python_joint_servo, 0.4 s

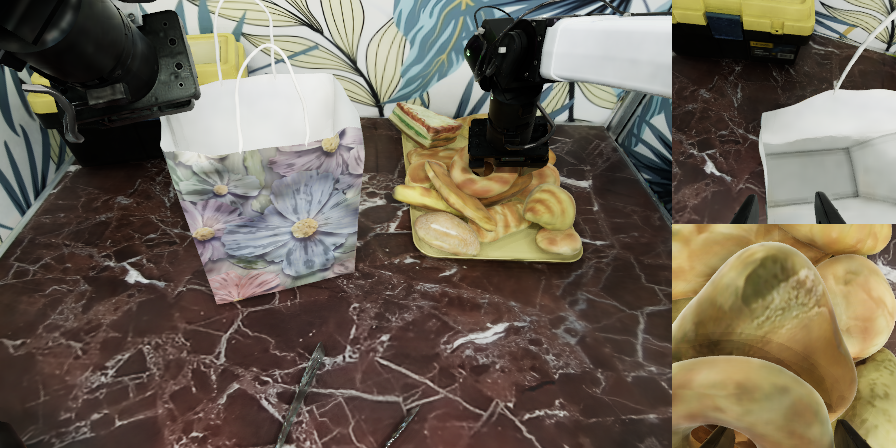R joints 14 122 103 -56 20 22, 470 -240 96, 30 -27 -91, -20 -95 22, 56. L joints -37 75 86 -66 -30 -45, 302 188 306, 70 10 -71, 26 -96 12, 36. Camera -36 11 511, 67 2 -74, 4 -100 1
right.servo_j([0.247, 2.128, 1.793, -0.978, 0.351, 0.379])
right.gripper.move(0.056)
left.servo_j([-0.639, 1.304, 1.506, -1.146, -0.524, -0.789])
left.gripper.move(0.036)

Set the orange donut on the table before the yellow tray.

right.servo_j([0.247, 2.128, 1.793, -0.978, 0.350, 0.379])
right.gripper.move(0.050)
